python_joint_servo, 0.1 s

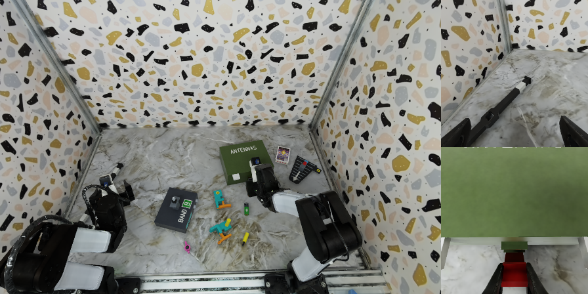R joints 16 93 36 11 3 3, 377 -207 57, 70 14 -70, 20 -98 0, 24. L joints -7 83 8 60 -32 0, 327 354 120, 88 42 -22, 41 -91 -11, 93. Camera -119 -55 884, 64 -2 -77, -3 -100 0
right.servo_j([0.284, 1.631, 0.634, 0.200, 0.045, 0.060])
right.gripper.move(0.024)
left.servo_j([-0.117, 1.453, 0.141, 1.047, -0.556, -0.003])
left.gripper.move(0.093)

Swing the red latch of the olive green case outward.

right.servo_j([0.292, 1.623, 0.598, 0.215, 0.064, 0.062])
right.gripper.move(0.022)
